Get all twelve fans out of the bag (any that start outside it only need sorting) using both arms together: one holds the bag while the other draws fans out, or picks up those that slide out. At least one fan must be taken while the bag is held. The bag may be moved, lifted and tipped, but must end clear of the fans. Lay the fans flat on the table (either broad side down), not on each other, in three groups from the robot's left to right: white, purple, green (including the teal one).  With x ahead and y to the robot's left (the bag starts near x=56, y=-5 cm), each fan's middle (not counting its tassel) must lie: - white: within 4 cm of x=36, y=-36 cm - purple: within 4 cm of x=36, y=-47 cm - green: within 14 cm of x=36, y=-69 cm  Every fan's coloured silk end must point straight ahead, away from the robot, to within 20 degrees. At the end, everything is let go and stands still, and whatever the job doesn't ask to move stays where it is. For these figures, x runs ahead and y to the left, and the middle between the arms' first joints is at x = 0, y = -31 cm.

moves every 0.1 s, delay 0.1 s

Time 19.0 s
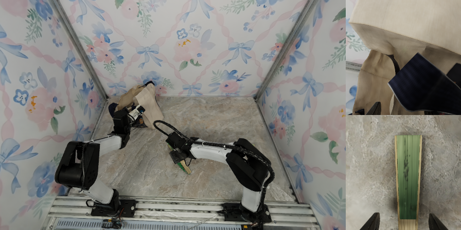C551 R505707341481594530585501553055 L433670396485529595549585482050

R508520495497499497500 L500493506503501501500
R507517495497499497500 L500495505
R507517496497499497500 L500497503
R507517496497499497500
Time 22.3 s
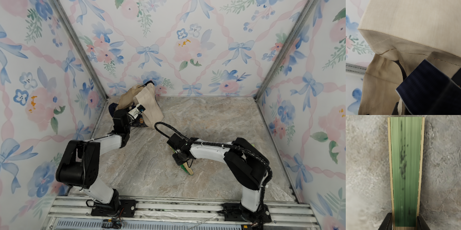C551 R510708338488597522584498554026 L433669398486526595548586483006

R537427511506509507490
R565446509505513506490
R583466504502514503490
R588483497500514501490
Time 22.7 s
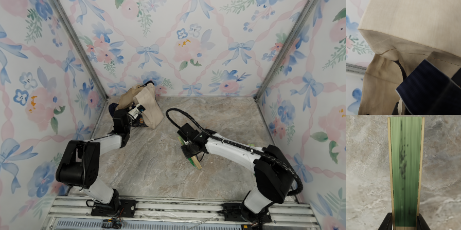C551 R524690340487595528590500544026 L433669398486526595548586483006

R585488496501513502490
R582490497502512503490
R581491500504511504490
R579494501505510503490
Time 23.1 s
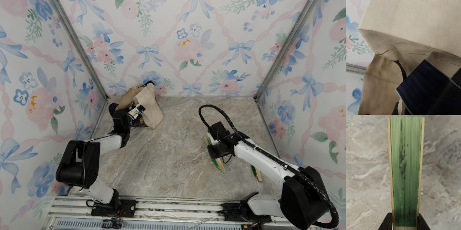C551 R556690337495596527597499524026 L433669398486526595548586483006

R576498502505509503490
R569500504506507502490
R564501508508506502490
R557503513510505501490
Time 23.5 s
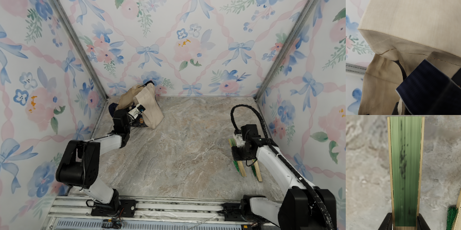C551 R585694334500597526600499504026 L433669398486526595548586483006

R554505517512505500490
R533516519511502500490
R514525519510499500490
R499525517509496500490
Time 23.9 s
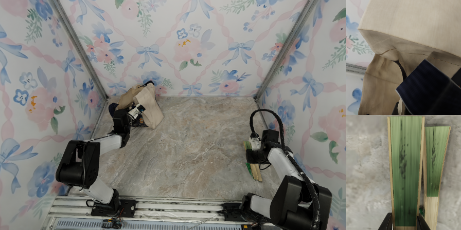C551 R601701332503596528600499493026 L433669398486526595548586483006

R498520516509497501490
R498510516508498501490
R498505514507498501490
R499499513506498501490 L504487497504497500495
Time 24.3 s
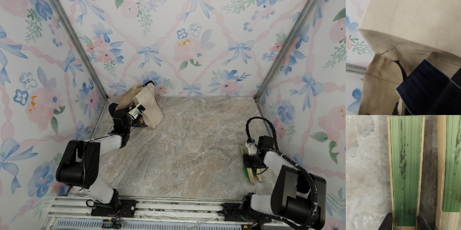C551 R600711332501596527600500495026 L433669398486526595548586483006

R498498510505498501490 L509474495509494500495
R498496509504499501514 L515460492513493500495
R498496507503499501512 L520448490518492500495
R495484500501498502510 L522439488521492499495
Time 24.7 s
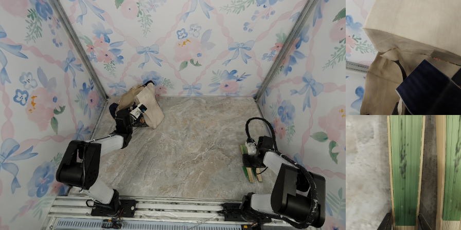C551 R601712333502595530600500495032 L436667397482524595548587487006

R491472494498498503500 L523434487523492498495
R484446504507491501500 L525440481519493496495
R479423518517484498500 L525446476516493495495
R462418530532469493500 L527452464508494491495
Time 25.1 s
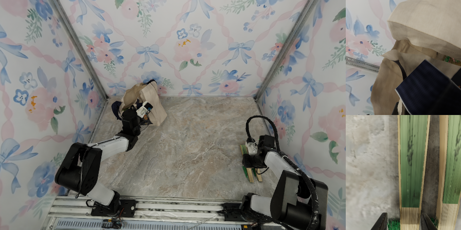C551 R598704331500596530600500499037 L444657393476514596546589499006

R447423533541458490500 L528460454501494487495
R436437528544453488500 L528464447498494484495
R434444526546452488500 L527467445498494483495
R433445526548454487500 L526471447498494483495
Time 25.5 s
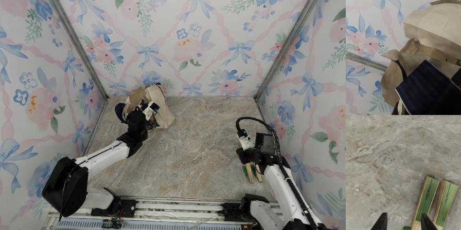C551 R583685339491579561592483536037 L455647380476516596553585500006

R432439528552454487500 L525473448499494483495
R431435526558456487540 L522468461503496483495
R432432524563458488540 L517461473507497481495
R431433519566461489537 L506467485508496483495
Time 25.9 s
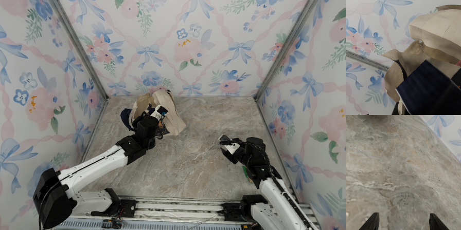C551 R563677345466553578564452560066 L466640366479522595560580495006

R431431515569462490516 L500473491508496486495
R434441510566465492509 L498480494507496488495
R438447506565467494500 L497481495507497489495
R450459503551473496500 L497480495508497489495
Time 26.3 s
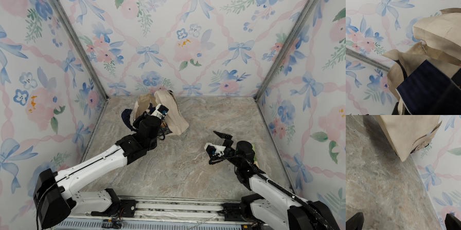C551 R545675350441526577534422552092 L468637364479522595563577496006

R459468502539478498500 L498480495508497489495
R474466500529486501500 L498481496507498490495
R486460499523492503500 L500484498506499492495
R491459500519495505500 L501489500504500494495
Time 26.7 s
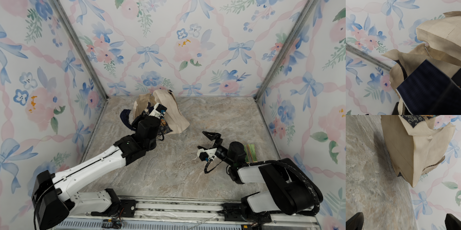C551 R535677351428513568519410538092 L467635363478520595567574500006

R493467500514496504500 L502492501503500496495
R494471501511497504500 L500492501503499497495
R494475501509498503500 L499491501503499498495
R495478501508498503500 L499492501503499499495
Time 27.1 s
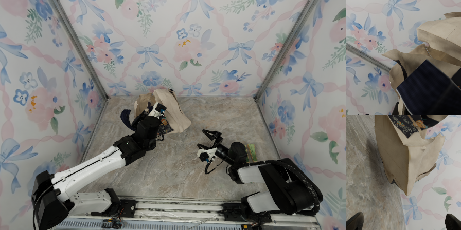C551 R534672351426506567520407531092 L467634363479520596569572500006

R497483501506499502500 L499494501
R499491501503500502500 L499495501
R500497501 L499496500
L498498500
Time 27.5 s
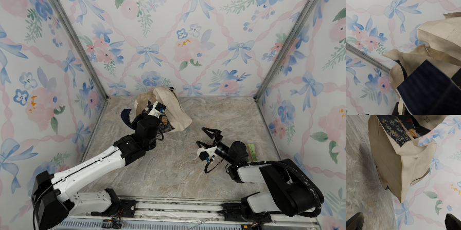C551 R532667352425500566521405525092 L468633363479519596571570502006

L498499500
R501502501 L498500499
R500502500
R500502500
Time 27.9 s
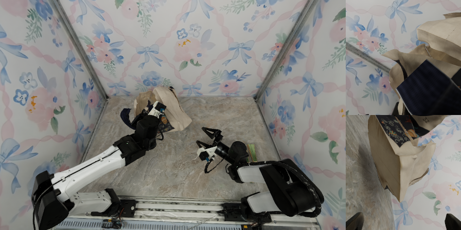C551 R532667352425500566521405524092 L467632363478518596570571502006

R500502500
R501502500
R501502500
R501502500
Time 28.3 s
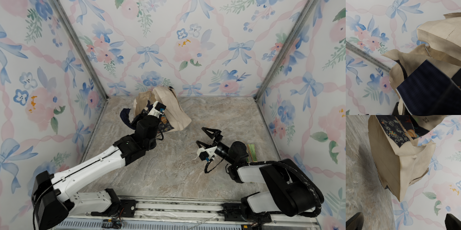C551 R532667352425500566522405524092 L467632363478518596570571503006

R500502500
R500502500
R501502500
R501502500
hold
